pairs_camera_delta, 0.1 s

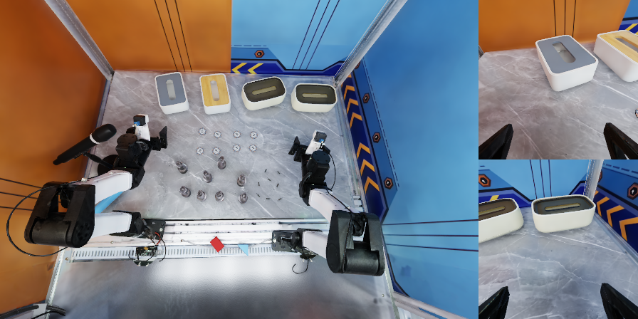R 278 -70 823, 17 -74 65, 98 21 -1, 93. L -344 -125 816, 7 -75 65, 99 12 4, 93. Camera 849, 5 -33 -94

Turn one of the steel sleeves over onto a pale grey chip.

R: position x=-4 y=+3 z=-2 grip=-40
